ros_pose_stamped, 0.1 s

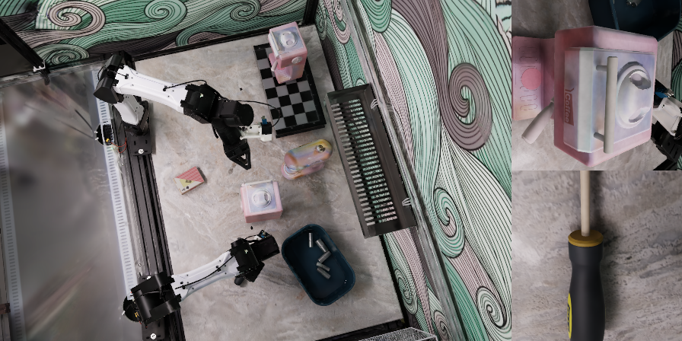R 316 -221 76, 1 -14 -99, 76 -64 10, 39. L 355 73 245, 34 -64 -69, 6 -72 69, 28. Camera 343 -236 1417, 3 23 -97, 99 -13 0
right_pose: {position: {x: 0.3162, y: -0.2215, z: 0.0758}, orientation: {x: 0.905, y: 0.419, z: -0.024, w: 0.065}}
right_gripper: {position: 0.0394}
left_pose: {position: {x: 0.3550, y: 0.0729, z: 0.2451}, orientation: {x: 0.915, y: 0.093, z: 0.147, w: 0.364}}
left_gripper: {position: 0.0279}

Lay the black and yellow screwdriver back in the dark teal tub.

right_pose: {position: {x: 0.3162, y: -0.2215, z: 0.0759}, orientation: {x: 0.905, y: 0.419, z: -0.024, w: 0.065}}
right_gripper: {position: 0.0401}
left_pose: {position: {x: 0.3575, y: 0.0721, z: 0.2520}, orientation: {x: 0.912, y: 0.087, z: 0.159, w: 0.368}}
left_gripper: {position: 0.0266}
